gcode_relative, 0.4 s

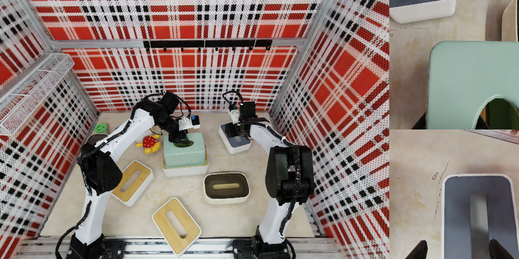R 499 -257 129, 58 17 -80, 30 -95 1, 63. L 408 -29 177, 5 -56 -83, -100 -9 1, 37. Camera -53 -65 795, 64 0 -77, -1 -100 -1

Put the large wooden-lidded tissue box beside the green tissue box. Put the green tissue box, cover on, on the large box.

T1 G91 G1 X0.8 Y-1.3 Z0.4 A-0.1 B-0.1 C-0.3 S63.5
T2 G91 G1 X-0.9 Y0.2 Z0.7 A0.0 B0.0 C0.0 S52.0
